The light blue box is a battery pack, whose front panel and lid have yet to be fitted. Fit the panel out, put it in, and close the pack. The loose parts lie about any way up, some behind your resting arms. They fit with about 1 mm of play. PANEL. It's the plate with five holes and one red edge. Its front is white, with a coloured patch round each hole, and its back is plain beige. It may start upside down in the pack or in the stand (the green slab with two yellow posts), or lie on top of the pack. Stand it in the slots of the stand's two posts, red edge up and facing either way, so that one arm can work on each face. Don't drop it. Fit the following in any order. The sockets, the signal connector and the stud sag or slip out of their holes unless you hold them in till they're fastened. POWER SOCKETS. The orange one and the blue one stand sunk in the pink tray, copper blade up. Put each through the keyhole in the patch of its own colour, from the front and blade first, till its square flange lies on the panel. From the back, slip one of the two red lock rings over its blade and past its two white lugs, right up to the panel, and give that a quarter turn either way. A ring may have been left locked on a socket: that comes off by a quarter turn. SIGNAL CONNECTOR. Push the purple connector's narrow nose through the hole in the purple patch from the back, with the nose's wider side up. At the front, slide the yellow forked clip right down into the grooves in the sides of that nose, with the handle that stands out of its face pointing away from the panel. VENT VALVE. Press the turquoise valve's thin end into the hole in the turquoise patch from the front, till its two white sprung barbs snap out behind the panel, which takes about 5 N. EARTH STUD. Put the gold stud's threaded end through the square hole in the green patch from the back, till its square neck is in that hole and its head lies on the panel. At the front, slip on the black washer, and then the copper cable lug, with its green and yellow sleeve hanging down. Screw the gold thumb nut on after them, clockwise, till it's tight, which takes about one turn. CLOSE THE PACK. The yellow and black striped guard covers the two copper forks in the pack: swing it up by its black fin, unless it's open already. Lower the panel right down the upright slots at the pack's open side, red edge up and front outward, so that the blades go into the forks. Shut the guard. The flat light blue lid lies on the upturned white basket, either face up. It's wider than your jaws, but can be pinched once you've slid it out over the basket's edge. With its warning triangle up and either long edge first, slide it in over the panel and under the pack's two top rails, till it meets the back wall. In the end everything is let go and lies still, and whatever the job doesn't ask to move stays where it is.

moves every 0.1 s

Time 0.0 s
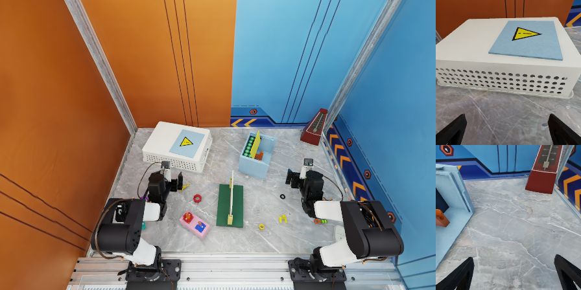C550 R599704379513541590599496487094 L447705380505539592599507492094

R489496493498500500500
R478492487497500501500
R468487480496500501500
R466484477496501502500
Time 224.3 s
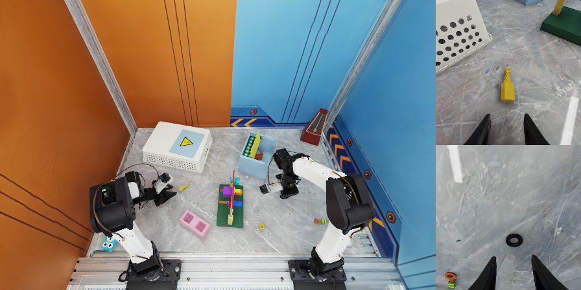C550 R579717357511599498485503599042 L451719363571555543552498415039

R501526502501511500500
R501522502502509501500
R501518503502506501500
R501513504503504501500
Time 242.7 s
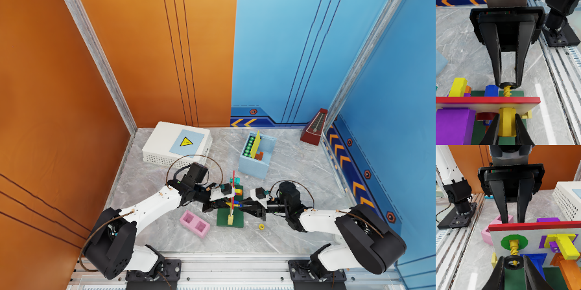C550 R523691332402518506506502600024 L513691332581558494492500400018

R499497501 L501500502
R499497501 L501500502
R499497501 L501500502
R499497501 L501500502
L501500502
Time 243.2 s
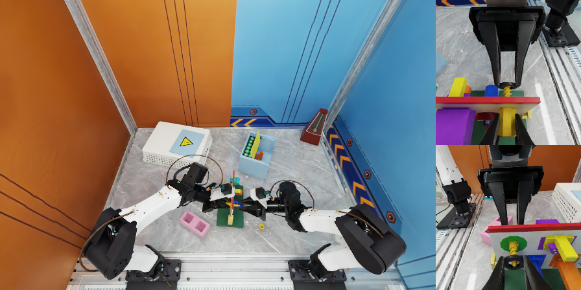C550 R523691332402517506506501600024 L513691332581558494492500400018

L501500502
L501500502
L501500502
L501500502
L501500502
R497501500 L501500502
R493501500 L501500502
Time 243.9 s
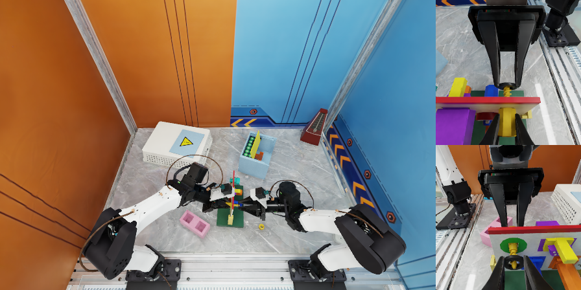C550 R522691332402517506506501600024 L513691332581558494492500400018

R491500501 L501500502
R491499501 L501500502
R494499501 L501500502
R494500501 L501500502
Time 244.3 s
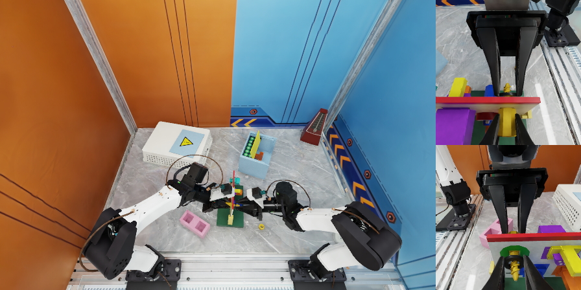C550 R520691332402517506506501600024 L513691332581558494492500400018

R493499501 L501500502
R494499501 L501500502
R496500501 L501500502
L501500502
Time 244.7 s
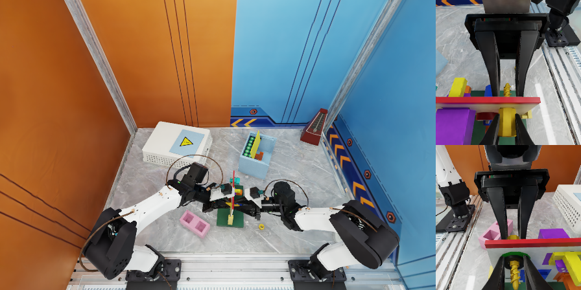C550 R518690332402517506506501600024 L513691332581558494492500400018

L501500502
L501500502
L501500502
L501500502
L501500502
L501500502
L501500502
L501500502
L501500502
L501500502
L501500502
R500500500500501500514 L501500502
R499500500500500500512 L501500502
R500500500500500500510 L501500502
L501500502
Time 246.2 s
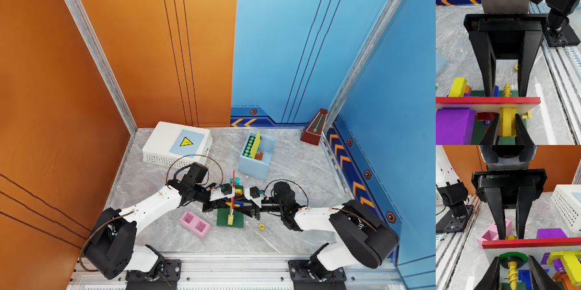C550 R518691333402517507507501600035 L513691332581559494492500400018

R500500498 L501500502
L501500502
R510500497 L501500502
R521500497 L501500502
R530501496 L501500502
R536503494 L501500502
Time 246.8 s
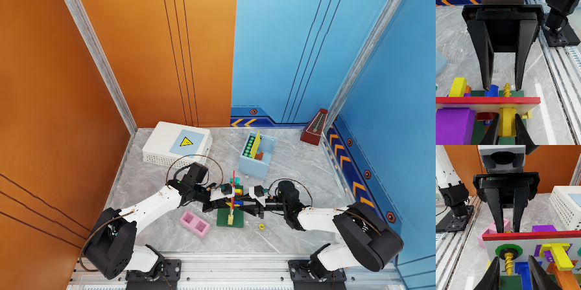C550 R523689334401515508508500600035 L513691332581559494492500400018

R533508490499498495500 L501500502
R529512488498497490500 L501500502
R527515487497497486500 L501500502
R527517489496497484500 L501500502
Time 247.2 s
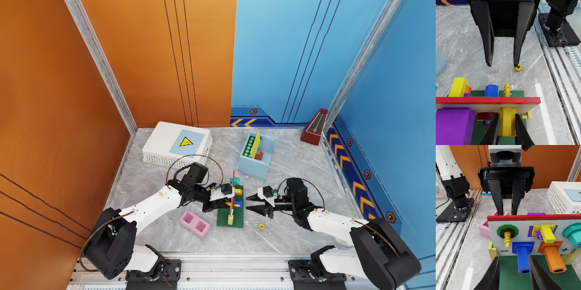C550 R530689333402521508508498600035 L513691332581559494492500400018

R530519489496498482500 L501500502
R533523487494498480500 L501500502
R538525484493497477506 L501500502
R542525483494497475506 L501500502
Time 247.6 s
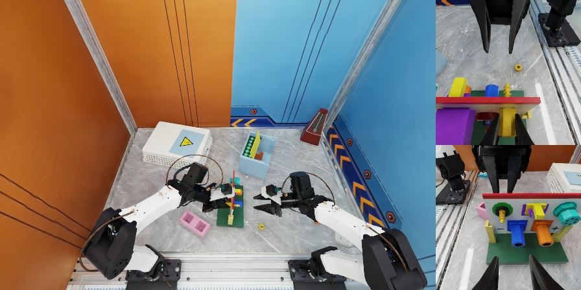C550 R538691335407536508507496600037 L513691332581559494492500400018

R546526481494497472500 L501500502
R548529477492497470500 L501500502
R550530475491497469500 L501500502
R551529475491497469500 L501500502
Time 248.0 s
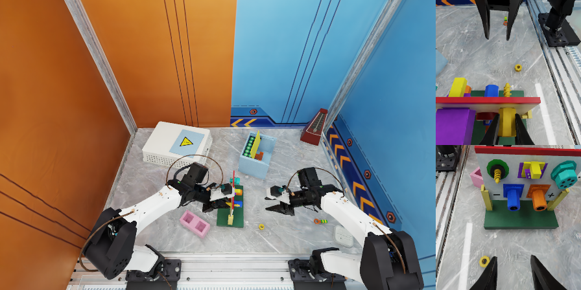C550 R551695335420559509507494600040 L513691332581559494492500400018

R552527475491496469500 L501500502
R552524476491496469500 L501500502
R552523476491496470500 L501500502
R552521477491497470500 L501500502
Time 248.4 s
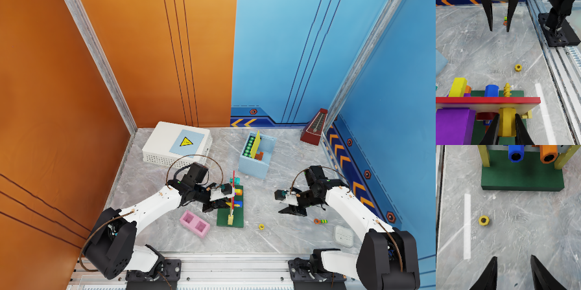C550 R567702334443582508505494600040 L513691332581559494492500400018

R552520477491497470500 L501500502
R552519478491498470500 L501500502
R552518479492498470500 L501500502
R553517479492498470500 L501500502
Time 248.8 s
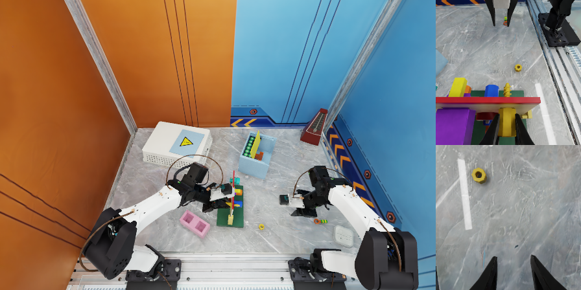C550 R581707333468594506503494600040 L513691332581559494492500400018

R553516479492498470500 L501500502
R552515479491499471500 L501500502
R539513478491499478500 L501500502
R535513478491499480500 L501500502
